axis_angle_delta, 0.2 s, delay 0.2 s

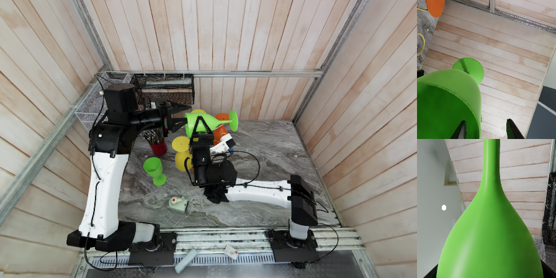R 272 92 472, 93 9 37, 35 18 -92, 77. L 273 124 521, 41 -89 -19, 33 -5 94, 36. Camera -124 66 882, 63 -1 -78, -2 -100 0

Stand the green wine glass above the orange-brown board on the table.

right position: 0.0 -0.2 0.1; rotation: 0.96 -0.28 -0.05 0.4; gripper: 6.7
left position: 0.9 0.2 -0.8; rotation: 0.27 0.38 0.88 1.8; gripper: 2.1
